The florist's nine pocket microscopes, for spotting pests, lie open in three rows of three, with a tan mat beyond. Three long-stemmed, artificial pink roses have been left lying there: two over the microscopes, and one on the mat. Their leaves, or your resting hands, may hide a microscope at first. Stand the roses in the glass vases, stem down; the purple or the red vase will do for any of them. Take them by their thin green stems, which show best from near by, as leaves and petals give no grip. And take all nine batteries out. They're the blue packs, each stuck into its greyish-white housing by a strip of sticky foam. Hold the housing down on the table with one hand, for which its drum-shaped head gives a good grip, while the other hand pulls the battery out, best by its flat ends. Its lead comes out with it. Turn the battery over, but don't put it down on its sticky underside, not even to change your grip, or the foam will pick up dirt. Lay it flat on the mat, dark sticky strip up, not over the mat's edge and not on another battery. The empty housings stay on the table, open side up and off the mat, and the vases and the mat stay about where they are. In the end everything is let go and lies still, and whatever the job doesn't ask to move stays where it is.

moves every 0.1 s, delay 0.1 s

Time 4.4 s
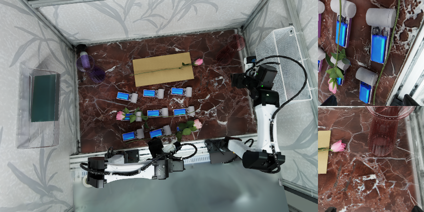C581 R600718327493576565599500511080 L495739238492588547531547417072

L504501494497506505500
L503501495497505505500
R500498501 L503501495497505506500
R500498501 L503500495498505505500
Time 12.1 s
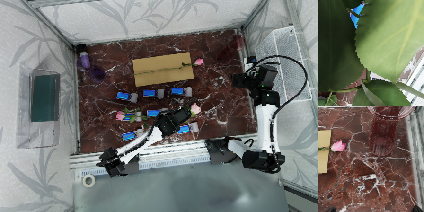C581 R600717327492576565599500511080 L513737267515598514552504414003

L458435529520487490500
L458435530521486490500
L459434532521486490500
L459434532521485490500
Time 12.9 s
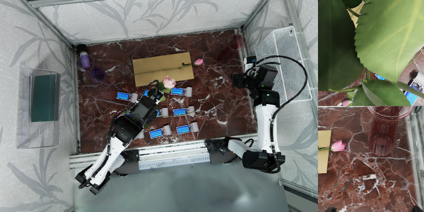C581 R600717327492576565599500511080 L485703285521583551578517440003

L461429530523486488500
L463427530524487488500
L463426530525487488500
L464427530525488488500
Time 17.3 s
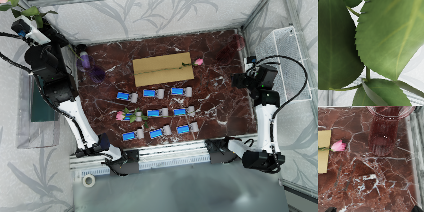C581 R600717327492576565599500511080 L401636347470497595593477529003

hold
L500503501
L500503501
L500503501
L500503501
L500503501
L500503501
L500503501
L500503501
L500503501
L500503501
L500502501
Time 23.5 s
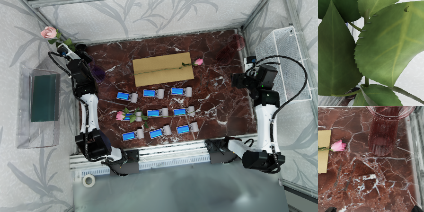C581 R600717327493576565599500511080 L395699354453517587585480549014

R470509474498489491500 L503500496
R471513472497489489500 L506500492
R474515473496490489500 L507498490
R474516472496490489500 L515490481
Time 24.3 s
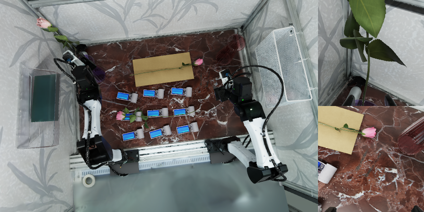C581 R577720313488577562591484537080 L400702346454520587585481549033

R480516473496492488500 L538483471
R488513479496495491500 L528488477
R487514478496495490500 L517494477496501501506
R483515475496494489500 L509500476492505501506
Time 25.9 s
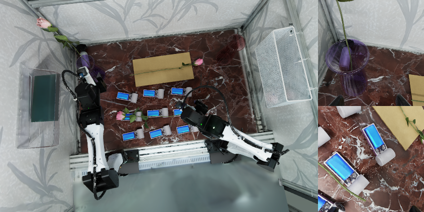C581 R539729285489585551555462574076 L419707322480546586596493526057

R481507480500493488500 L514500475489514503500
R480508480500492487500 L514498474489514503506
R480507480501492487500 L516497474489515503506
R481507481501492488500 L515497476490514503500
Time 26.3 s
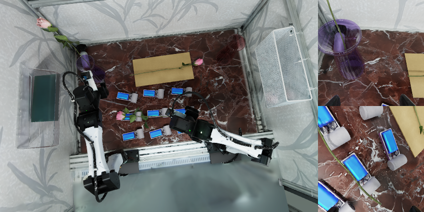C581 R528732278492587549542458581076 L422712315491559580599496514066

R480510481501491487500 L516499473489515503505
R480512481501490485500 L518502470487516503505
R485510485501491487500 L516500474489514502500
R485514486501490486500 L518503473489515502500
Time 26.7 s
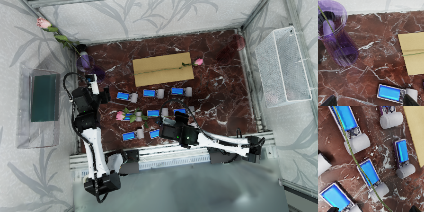C581 R518735271494588547529456585076 L426715308500568573600498502072

R488514489501490487500 L519505473489515502500
R486514489501489487500 L519505473490514502500
R490514490501490487500 L518504476491512502506
R495512493501491488500 L517501479493511502506
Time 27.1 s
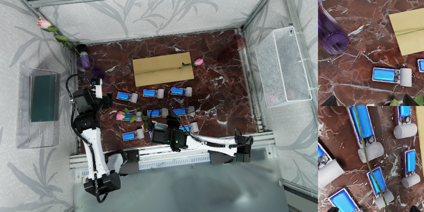C581 R511739267496589546518455588076 L429720302507577564600498491073

R498510495501492489500 L516500482495510502500
R500509496501493490500 L516499485496509501500
R501508496501494490500 L516499486497508501500
R501508496501494491500 L515500486497507501500
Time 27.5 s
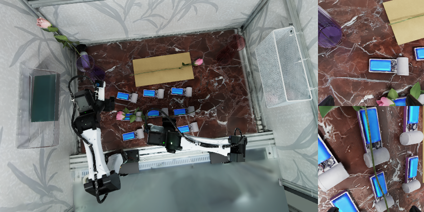C581 R507741265497589546511455588076 L431722299510580559599499485078

R502508495501494491500 L514501486497507500500
R502509495501494491500 L513503486496507500500
R502508496501495491500 L512503486496506500500
R503507498501496492500 L511502488497505500500
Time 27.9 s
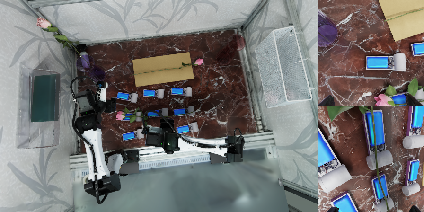C581 R506742264498589546506455589076 L433723298511581557598499482078

R506505499501497493500 L510501489497505500500
R507504499501497493500 L509499490498504500500
R507504499501498493500 L509498491498504500500
R507504499501498493500 L509498492499504500500
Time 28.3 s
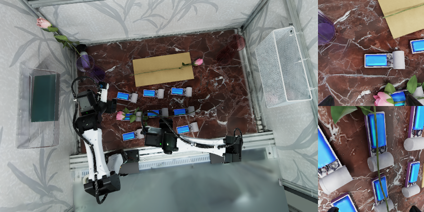C581 R505743264498589546504455589076 L434724297512582556598499480078

R507503499501498494500 L508498492499504500500
R506502500501499496500 L506497493
R504500500 L504498495
R502500501 L503499497
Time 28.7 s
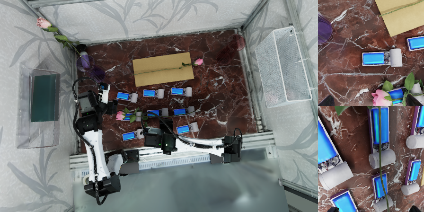C581 R506744263501589546501454589076 L435723295513583555598499478078

hold
hold
hold
hold
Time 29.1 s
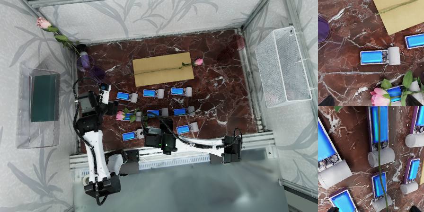C581 R507744264502589546500454589076 L436723294514583554597498477078

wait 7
R490509507493500498488
R481517515486501496488
R481517514485501497494
R482520516481502496490
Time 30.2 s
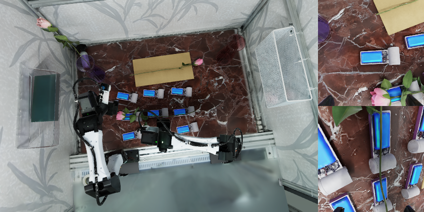C581 R502747266504591542500458591064 L436723294514583554597498477078

R482520513477500495490
R482515508480500497495
R484520508478500495490
R488520507477500494490
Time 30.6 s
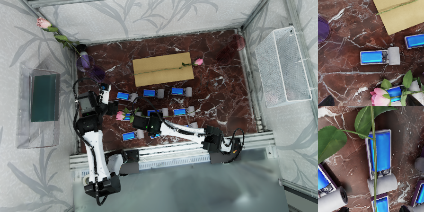C581 R495753274508596527502473596052 L436723294514583554597498477078

R487517506478500495495
R496520503481500495494
R503519498483499494494
R502517495486499496500
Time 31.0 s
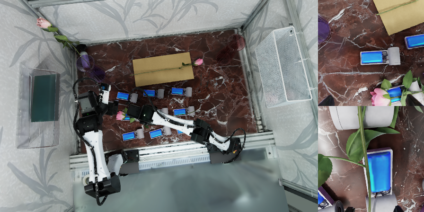C581 R489759279511598513503486599043 L436723294514583554597498477078

R500514496488500497500
R503512495490500498500
R504510497492500499500
R505509496494500499500
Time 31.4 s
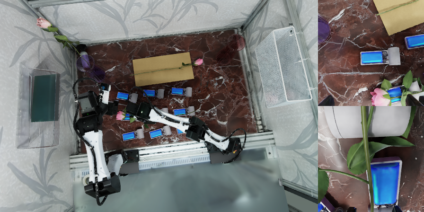C581 R488764279514599505501495600040 L436723295514583554597498477078

R505511496495501499500
R505513496495501499500
R503513497495501500500
R502510497495501501500
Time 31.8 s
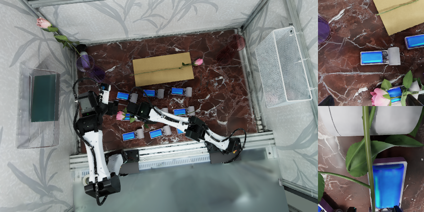C581 R490767278516599504501496600040 L436723295514583554597498477078

R501507498496501501500
R502505498496501501500
R502503498496501501500
R503503498496501501500
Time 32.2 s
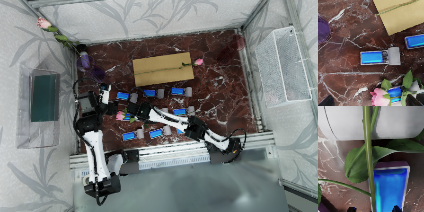C581 R489768278516599503501496600040 L436723295514583554597498477078

R503502498496501501500
R502500498496501501500
R500497499
R499496499
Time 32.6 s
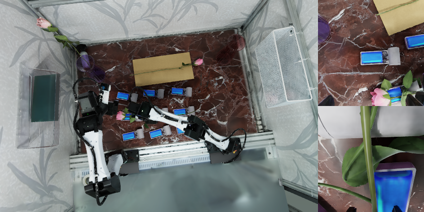C581 R490770278516599500502499600040 L436723295514583554597498477078

R499496499
R499496499
R499496500
R499496500
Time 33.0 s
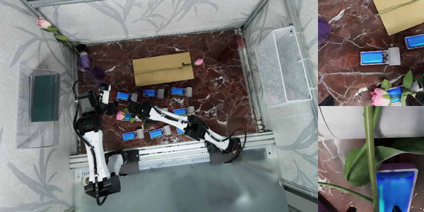C581 R490770278516599499502501600040 L436723295514583554597498477078

R499496500
R499496500
R499496500
R499496500
R499496500
R499496501
R500497501
R500498501
R501499500
hold
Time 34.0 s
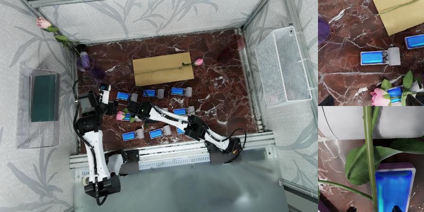C581 R490769278515599499502501600040 L436723295514583554597498477078

hold
R501500500501500500495
R501500500501500500495
R501501500501500499490
R502503500500500499490
R502504500500500499490
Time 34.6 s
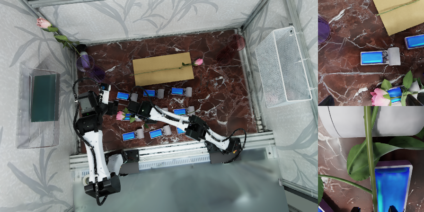C581 R490768278514599499502500600029 L436723295514583554597498477078

R502504500500500499490
R501504500500500499490
R500503501500500499490
R499502501500500500492
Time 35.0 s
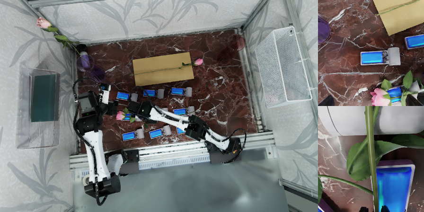C581 R490768278515599499502501600014 L436723295514583554597498477078

R499502500500500500494
R499502500500500500495
R499502500
R499502501
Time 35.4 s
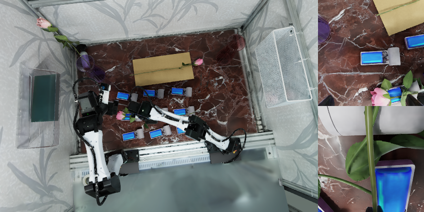C581 R490768278515599499502501600004 L436723295514583554597499477078

R499502501
R499502501
R499488500500500500505
R499474500
R503463502502501503500
R509462503503502505500
R523456509505505503500
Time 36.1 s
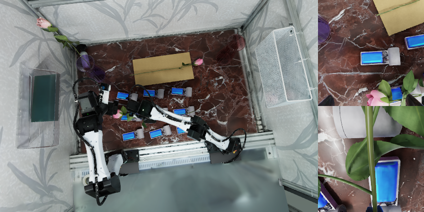C581 R488761278511599501502499600004 L436723295514583554597499477078

R528442518507508505500
R532436529511512510500
R540440533514514512500
R543445534515515513500
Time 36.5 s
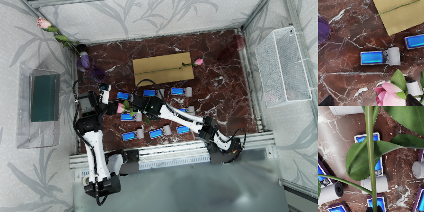C581 R496746284505600507509492599004 L436723295514583554597499477078

R535447536517515516500
R530448538518515518500
R530450539518515518500
R531449539519514519500
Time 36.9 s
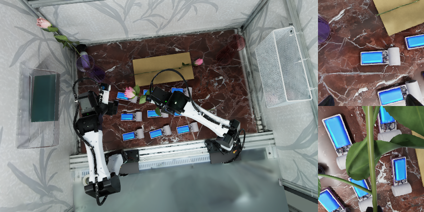C581 R509731292496598520524482595004 L436723295514583554597499477078

R531448540519514519500
R531447539519514519500
R530446540519514519500
R530447539519514519500
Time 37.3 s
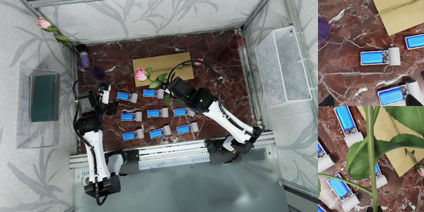C581 R523714304483590540544471585004 L436723295514583554597499477078

R530447539519513518500
R530446539520513518500
R530444539520513519500
R531443539521512519500
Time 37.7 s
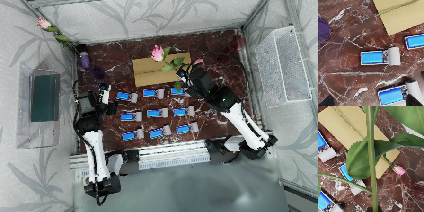C581 R535699316477579557562467571004 L436723295514583554597499477078

R530441538521512519500
R529439538521511520500
R527436537522511520500
R527431537523510521500
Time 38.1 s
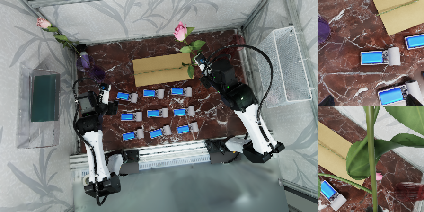C581 R547688325478567570575466556004 L436723295514583554597499477078

R528425536525511522500
R530424536525511523500
R530426537525511523500
R528437536523509521500
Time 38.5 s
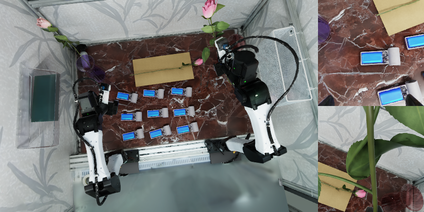C581 R561670338481548585589471536004 L436723295514583554597499477078

R524450536521508518500
R521460534518506516500
R522464534518506515500
R525464534519506515500
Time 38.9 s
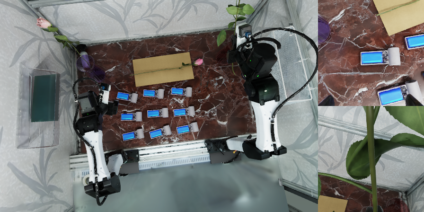C581 R571660347486533593596480521004 L436723295514583554597499477078

R523465530518506514500
R524469531518505514500
R525474532518505513500
R524477531517505512500
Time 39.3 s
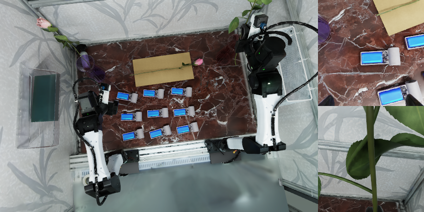C581 R581655356492522597599488511004 L436723295514583554597499477078

R526481531517505512500
R525484531516504512500
R525487530515504511500
R516488522513502508500
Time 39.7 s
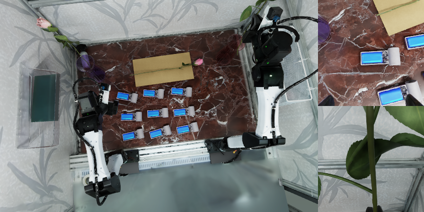C581 R590653363498512599600496503004 L436723295514583554597499477078

R512487518512501507500
R510486515511501506500
R512486515511502506500
R511488515510502505500
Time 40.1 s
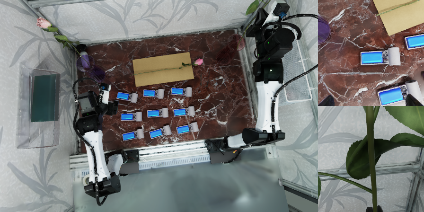C581 R596653370502506600600503498004 L436723295514583554597499477078

R509486512510501505500
R509483509511501504500
R509481507511501504500
R509481507511501503500
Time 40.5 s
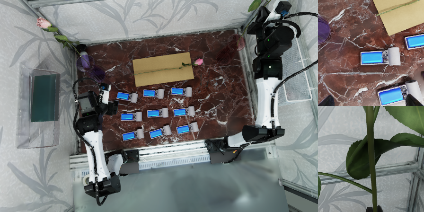C581 R599654373504504600600506496004 L436723295514583554597499477078

R508483508510501503500
R506485508509501503500
R504484506508500502500
R502482503508500502500
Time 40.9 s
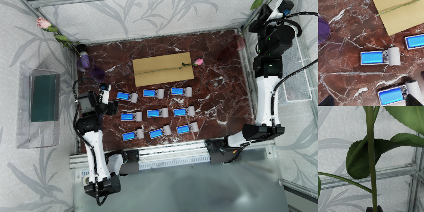C581 R601655375505502600600508495004 L436723295514583554597499477078

R502481501508500501500
R502482501508500501500
R502483501508500501500
R502484501507500501500
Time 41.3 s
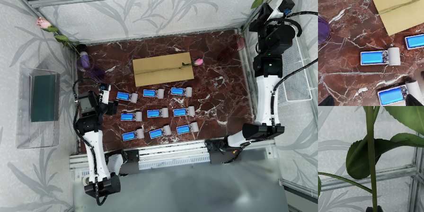C581 R601653375505500600599509495004 L436723295514583554597499477078

R501489501505500500500
R500493500503500500500
hold
hold
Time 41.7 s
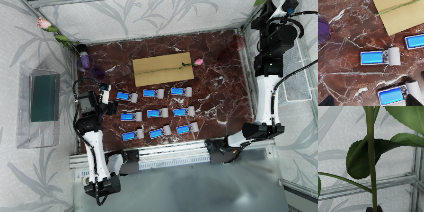C581 R601649375506494600599510495004 L436723295514583554597499477078

R500503501
R500503501
R500503501
R500503500
R500502500
R500502500
R499502500
R500502500
R500502500
R500502500
R499502500
R500502500
R500502500
hold
R500502500
R500513500
R500523500500500498500
R500534499
